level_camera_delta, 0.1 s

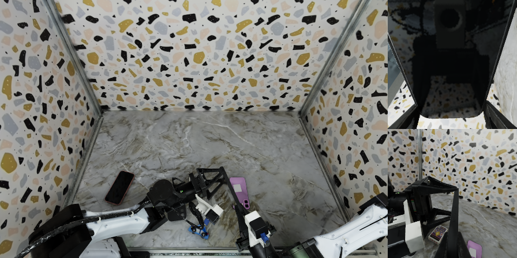R 136 596 220, -38 -2 92, 91 -16 37, 9. L 91 613 328, 91 -16 38, 13 99 9, 74. Camera 889, 1 76 65, 100 -1 0

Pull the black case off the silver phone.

R483503480494490506491 L516500505497502503481
